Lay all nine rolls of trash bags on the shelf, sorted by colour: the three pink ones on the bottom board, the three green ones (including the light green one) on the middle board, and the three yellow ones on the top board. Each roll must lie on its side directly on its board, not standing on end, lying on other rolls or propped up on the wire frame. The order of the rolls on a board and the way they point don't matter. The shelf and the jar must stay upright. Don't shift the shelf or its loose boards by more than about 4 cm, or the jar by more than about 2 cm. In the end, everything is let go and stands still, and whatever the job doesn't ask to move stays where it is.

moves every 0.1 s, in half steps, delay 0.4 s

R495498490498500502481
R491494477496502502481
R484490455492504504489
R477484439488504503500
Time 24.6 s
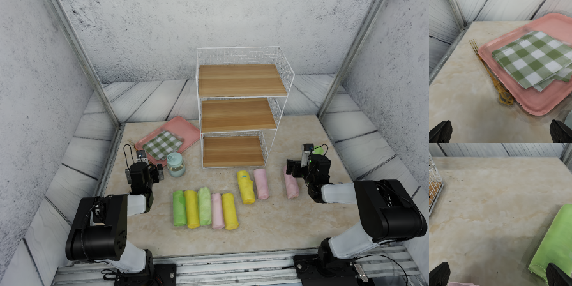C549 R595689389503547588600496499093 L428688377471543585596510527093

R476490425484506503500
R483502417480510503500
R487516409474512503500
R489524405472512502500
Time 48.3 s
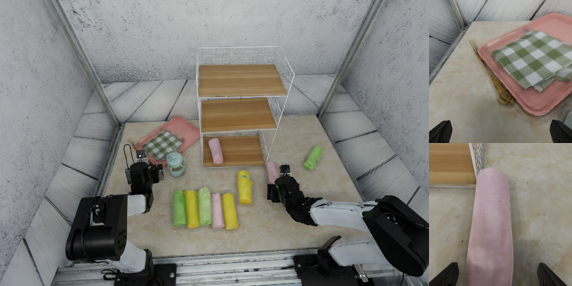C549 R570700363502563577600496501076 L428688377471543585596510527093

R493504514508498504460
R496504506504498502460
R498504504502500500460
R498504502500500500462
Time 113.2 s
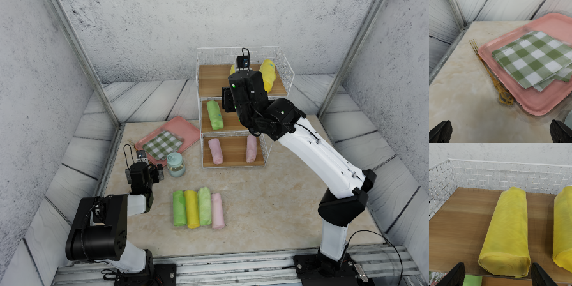C549 R519596387491528596599497510064 L428688377471543585596510527093

R516552421488508499500
R518552425488508499500
R518552429490508501500
R518556431490508501500
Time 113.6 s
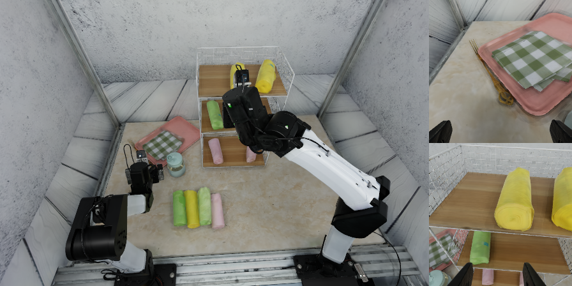C549 R517602375490533594599496512048 L428688377471543585596510527093

R518558433490508499500
R516556435490508501500
R516556437490508501500
R518558437490508499500
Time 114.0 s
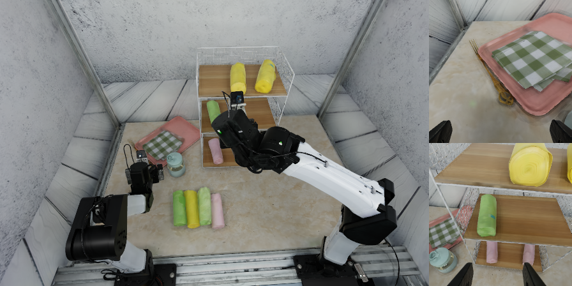C549 R514613364490540591599496513048 L428688377471543585596510527093

R519556439492508500500
R519556441492508500500
R519556443492508500500
R519556445492508500500
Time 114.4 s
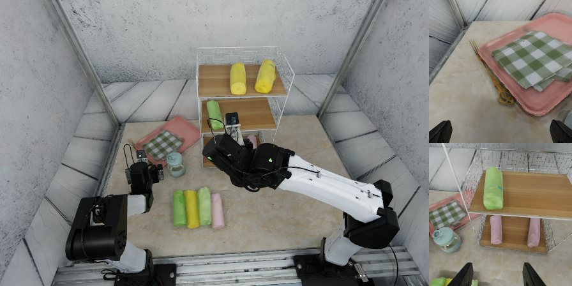C549 R511624355490547587599497513048 L428688377471543585596510527093

R517560445492508500500
R513564445490508497500
R511568445490506497500
R507576444488506495500
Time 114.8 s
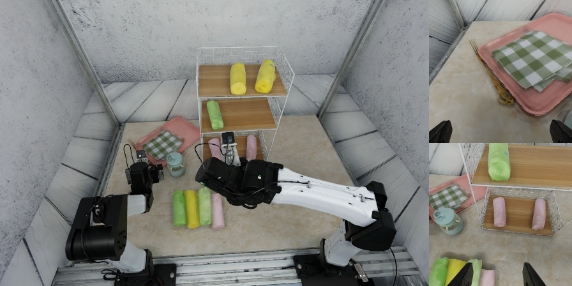C549 R510635347490553584599498513048 L428688377471543585596510527093

R507588446486504491500
R505590446486504491500
R505588448486504491500
R505586448488504493500
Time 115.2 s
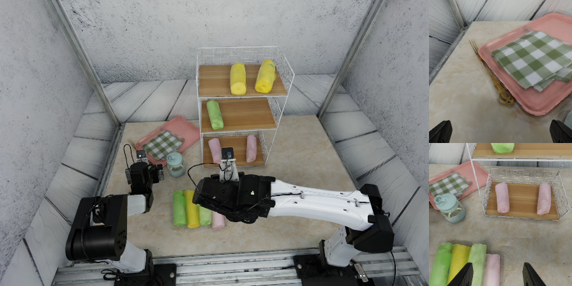C549 R509644339490557582599501512048 L428688377471543585596510527093

R503586450488504493500
R505588452488504493500
R502588456488504495500
R504588458490506495500
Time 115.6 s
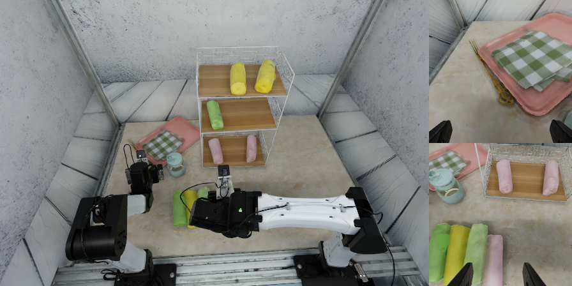C549 R507656332491562578599499512048 L428688377471543585596510527093

R508562470494504496500
R509556478494504494500
R513550485496504494500
R513554485496502492500
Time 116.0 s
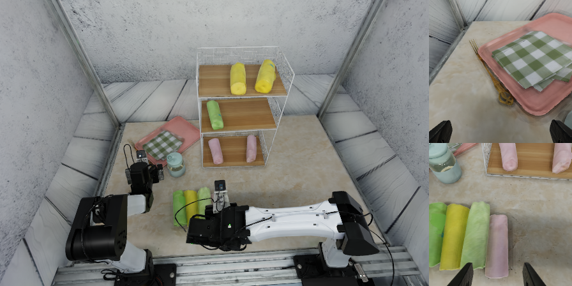C549 R505671325492568573599500511048 L428688377471543585596510527093

R517548487497502490500
R517540491498502492500
R516532493500500492500
R518532495500500492500
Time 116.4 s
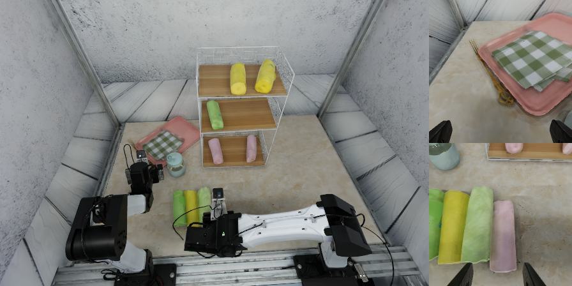C549 R503678323492570571600502509048 L428688377471543585596510527093

R520532497501500490500
R520530499501500488500
R520528501501500488500
R522528501501500488500
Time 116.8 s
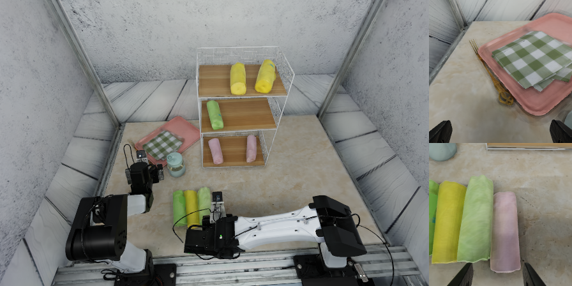C549 R502683323492572569600503509048 L428688377471543585596510527093

R524524499501500486500
R526520499503500486500
R526514499503500486500
R528510502503500486500
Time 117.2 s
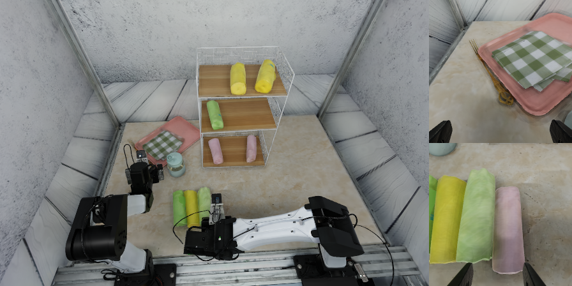C549 R501686322491572569600504509048 L428688377471543585596510527093

R528510500503500486500
R528510500503500486500
R526508501503500486500
R520504501503500490500
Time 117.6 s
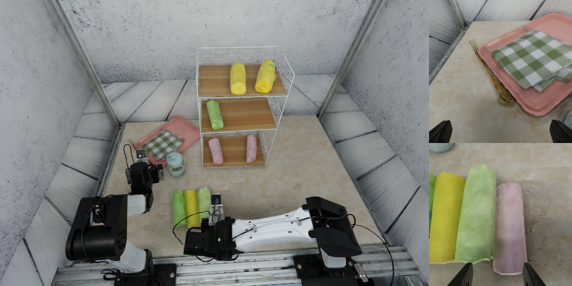C549 R501687322491572568600504509048 L428688377471543585596510527093

R514500503502500492500
R508498502
R504496502
hold
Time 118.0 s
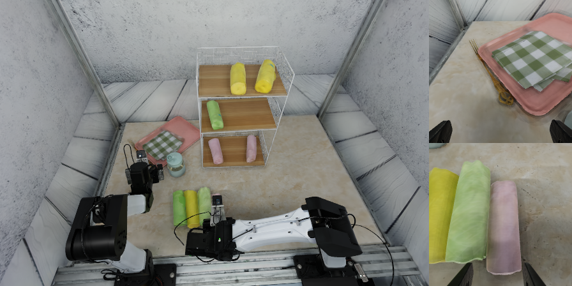C549 R503688322493573568600501509048 L428688377471543585596510527093

R498496502
R496496504
R496498502
R496498502
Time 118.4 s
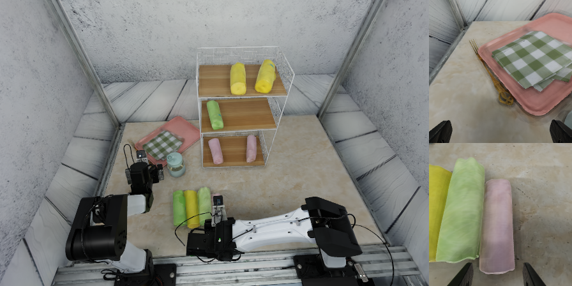C549 R505689322496573568600498509048 L428688377471543585596510527093

R496498500
R496496500
R496496500
R496498500
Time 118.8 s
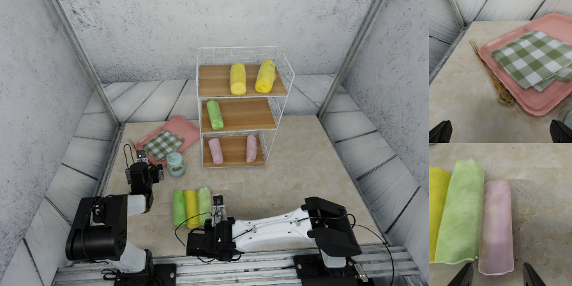C549 R505689322496572569600497509048 L428688377471543585596510527093

R496498500
R496498500
R496498500
R496498500
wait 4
R501514510
R503528520500498502500
R506548528
R514564535
R509564525500492498500
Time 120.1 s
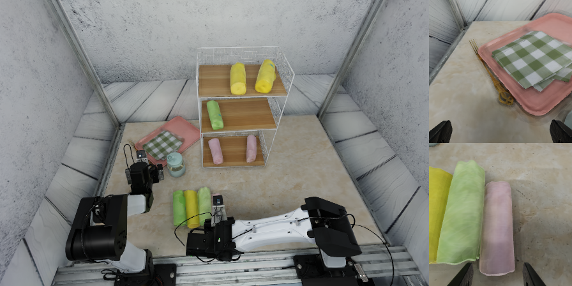C549 R504688322495572569600498509048 L428688377471543585596510527093

R503560514500488500500
R502548504504482502500
R506544502506476500500
R508534502512478503500
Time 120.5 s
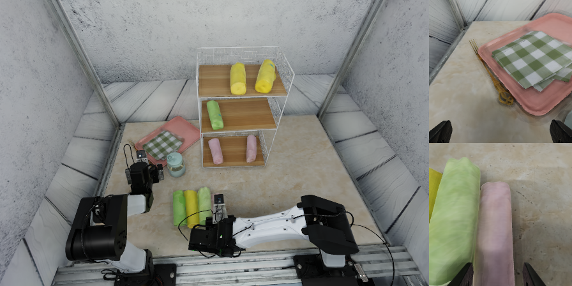C549 R506696327495572570600498509048 L428688377471543585596510527093

R500518504518480507500
R494506504521486511500
R492504502523492511500
R494506498520494507500
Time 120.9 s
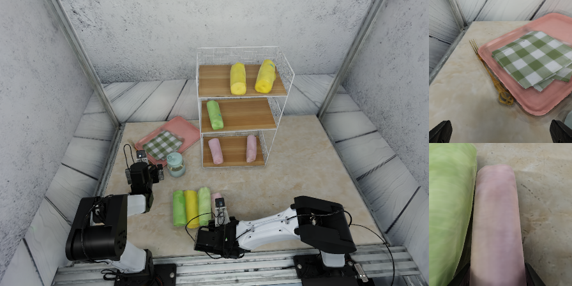C549 R507703327490570570598496517048 L428688377471543585596510527093

R496508496516496505500
R498508496510496503460
R504508496504498500460
R506508496502498500463
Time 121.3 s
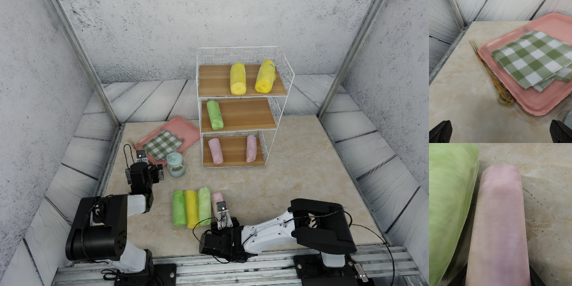C549 R507705329484561578597497522048 L428688377471543585596510527093

R506508496500498498463
R506508496500498498463
R508484494
R508462496
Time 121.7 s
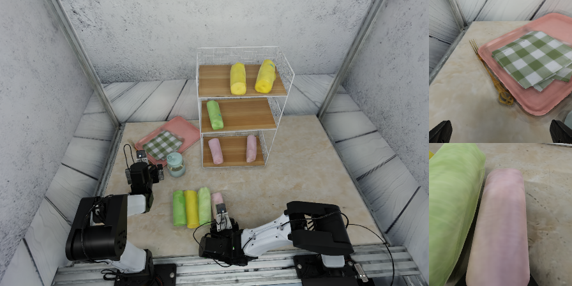C549 R506705329482558580597498523039 L428688377471543585596510527093

R512434505
R513406513498502500490
R518404535500506506490
R523418551498510506490
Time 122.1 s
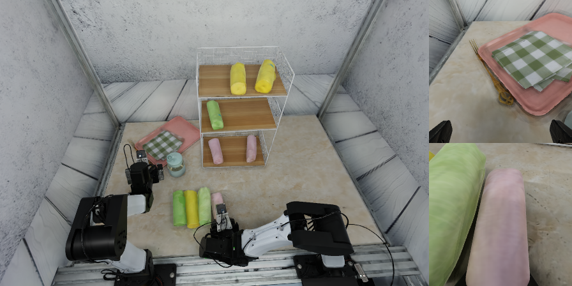C549 R507705329482557580597498523039 L428688377471543585596510527093

R534442568498512502490
R538456572496512502490
R536462568496510504490
R534462566496510506490
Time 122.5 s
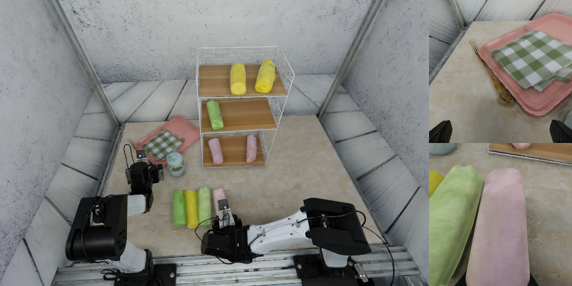C549 R509695330483557581597496523039 L428688377471543585596510527093

R532464566496508506490
R528466564498508508490
R518470545497504510490
R512470537497502512490
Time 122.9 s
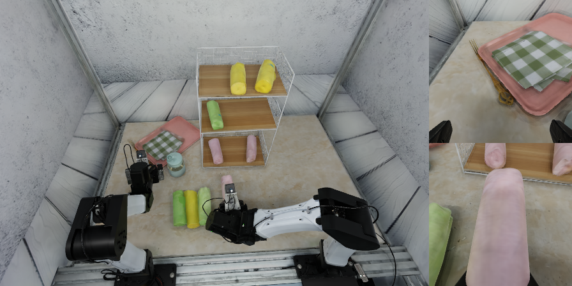C549 R517690344493557582599494513039 L428688377471543585596510527093

R506470532497500512490
R508470535499502512490
R506470532499502512490
R501472522499500514490
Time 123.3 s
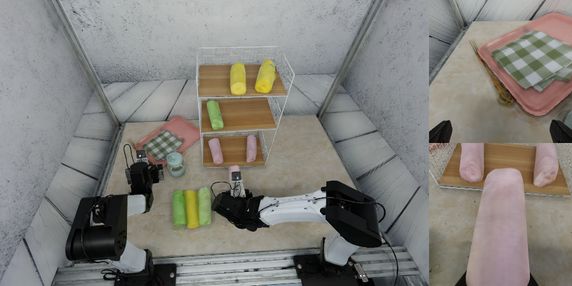C549 R523688352499558582599492507039 L428688377471543585596510527093

R497470520499500514490
R497470518501500514490
R499470520501500514490
R499468522501500516490
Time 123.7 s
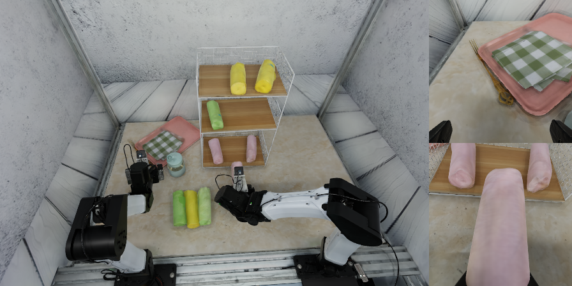C549 R525688356501558581599491505038 L428688377471543585596510527093

R499468522501502516490
R497470518501500514490
R493472512501500514490
R490472507501498514490
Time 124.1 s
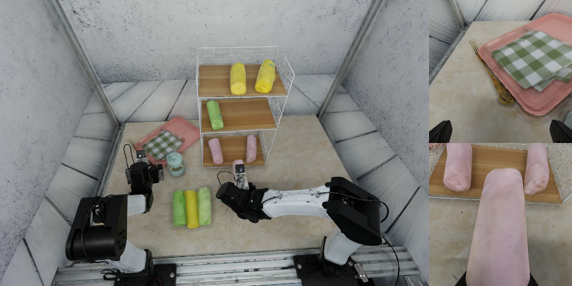C549 R527687359502558581600491504038 L428688377471543585596510527093

R490472507501498516490
R490472507501498516490
R490472507501500516490
R492476506501500512490
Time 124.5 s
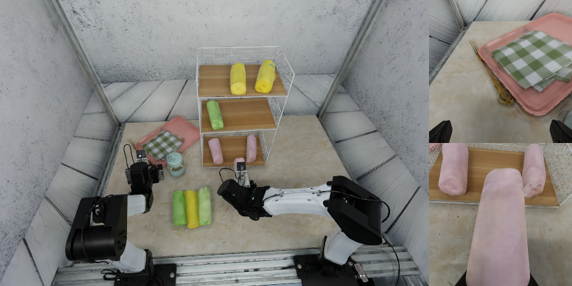C549 R528687360502558581600491503038 L428688377471543585596510527093

R494486504500500508490
R494494502
R496496502
R496494502
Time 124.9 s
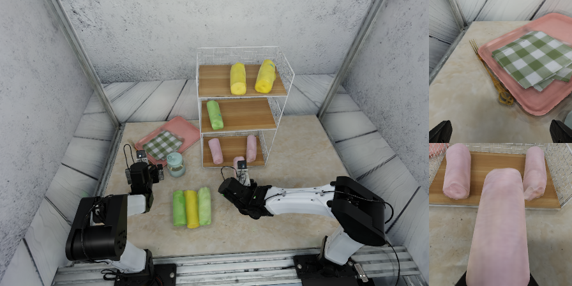C549 R527684361499558582600495504038 L428688377471543585596510527093

R496494502
R498494502
R498494502
hold
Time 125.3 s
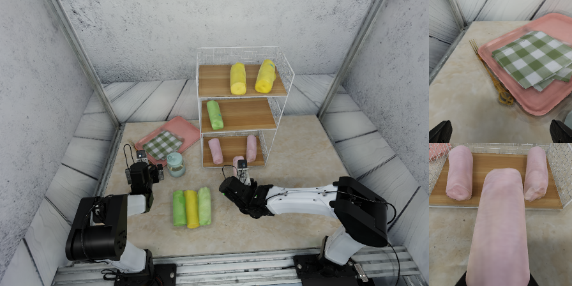C549 R527684361499558581600496504038 L428688377471543585596510527093

hold
hold
hold
hold
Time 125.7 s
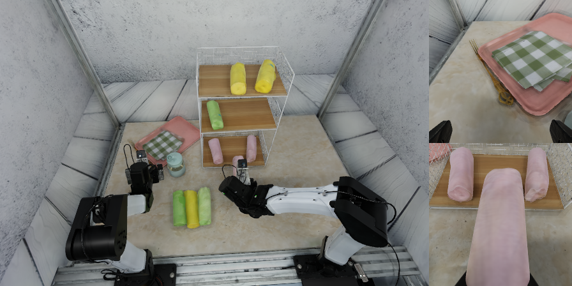C549 R526684361498558581600497504038 L428688377471543585596510527093

R499504516502498500490
R498506534
R497514556504494500490
R494526570504492496490
R488536577504488496490
R482542579504486494490
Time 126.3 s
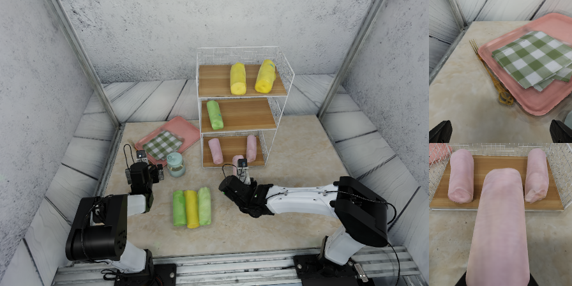C549 R527683363498558582600499503038 L428688377471543585596510527093

R477536581504486496490
R473532583504486498490
R473532583504486500490
R477536581502488498490
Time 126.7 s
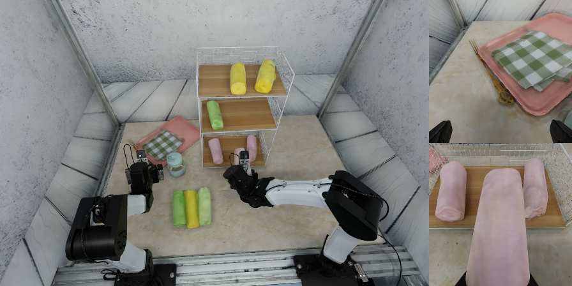C549 R529686375499556583600499503038 L428688377471543585596510527093

R480540575500488498490
R480542571500490498490
R483544561500490498490
R483546553500492498490
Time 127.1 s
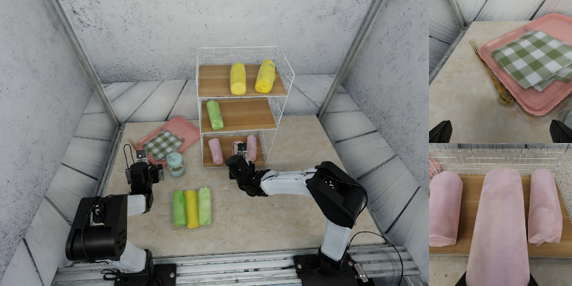C549 R528689388497554584600499505038 L428688377471543585596510527093

R484540533498492498490
R486540527498492498490
R487540521498492498490
R489540521498492498490
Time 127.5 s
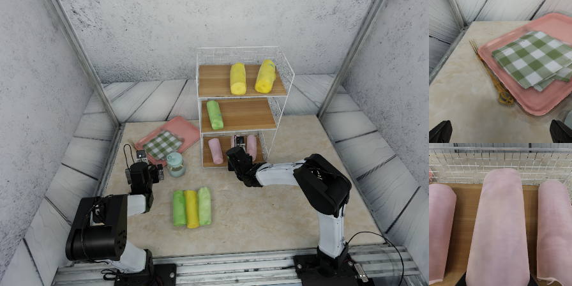C549 R527693399496554584600499506038 L428688377471543585596510527093

R491544518498494498490
R491542514498494498490
R489542511500494498490
R489536509500494498490
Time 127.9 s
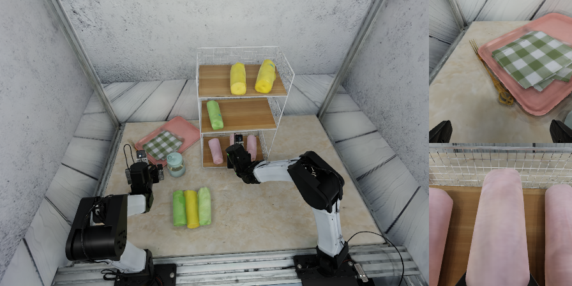C549 R526695403495554584600499507038 L428688377471543585596510527093

R491538510
R491538510
R491536510
R492534506498496498524
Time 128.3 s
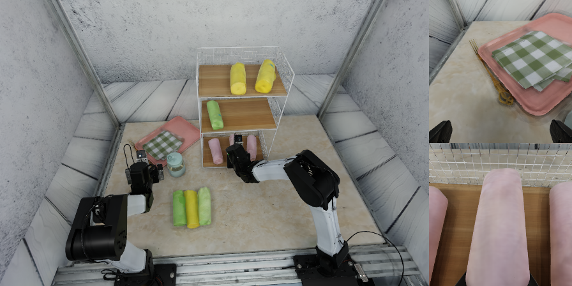C549 R526698404495554584600499507038 L428688377471543585596510527093

R492528504498496498524
R492526504498496498522
R494530500
R498534496496496496500
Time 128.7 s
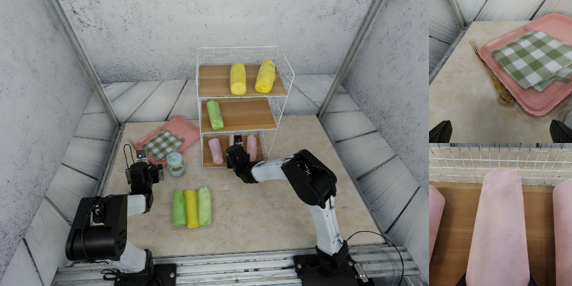C549 R526700405495554584600499507039 L428688377471543585596510527093

R498534496496496496500
R498524496496496496500
R500514496
R502510494
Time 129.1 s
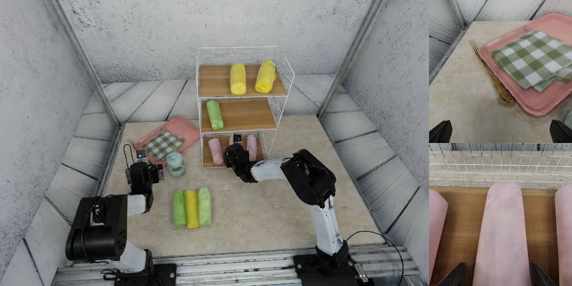C549 R525700406494553584600499507061 L428688377471543585596510527093

R502510494
R502510494
R504510494
R502510494
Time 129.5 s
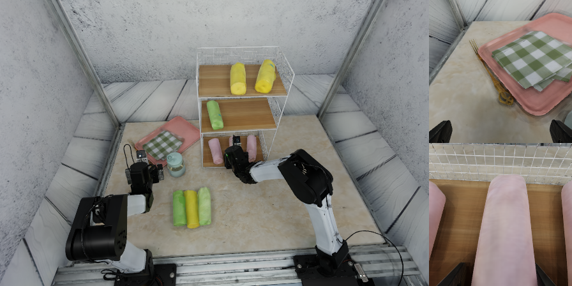C549 R525701406493554584600499509061 L428688377471543585596510527093

R504510496
R504510496
R502510496
R502508496
R502508496
R502508496
R502508496
R502508496
R502508496
R502508496
R502508496
R502508496
R502508496
R502508496
R502508496
R502508496
R502508496
R502506496
R502506496
R503498486
R503486478
R504472458
R509460440
R504450428
R498438428
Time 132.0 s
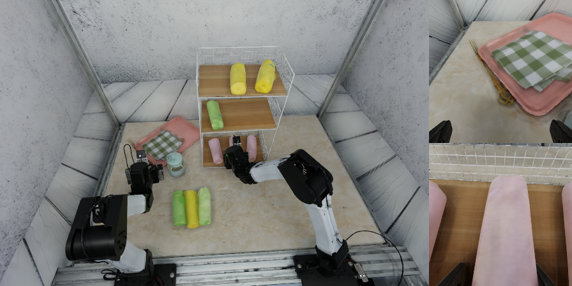C549 R525702406493553584600499509061 L428688377471543585596510527093

R498430432506502504500
R498422436510504507500
R495412440513506511500
R489390451521508515500
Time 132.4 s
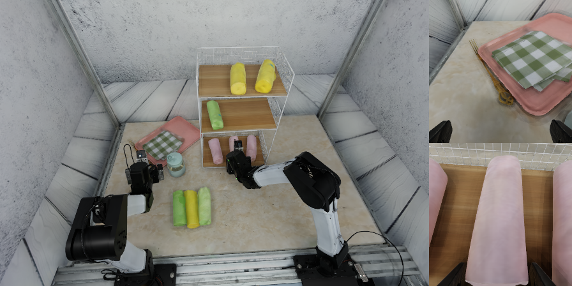C549 R527701395494558581599496510061 L428688377471543585596510527093

R476378455523510521500
R469380454523512521500
R461394450519512521500
R459406448517514519500
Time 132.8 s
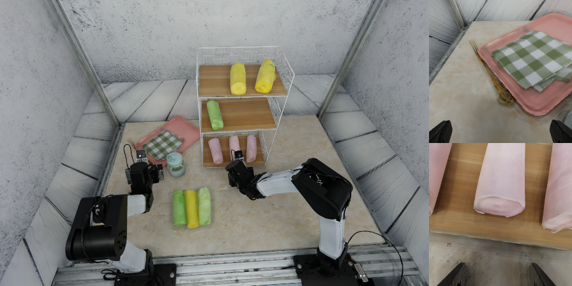C549 R529703382496564577598490514061 L428688377471543585596510527093

R455410449515514521500
R449404453515516523500
R442398455517516525500
R440396455517514527500
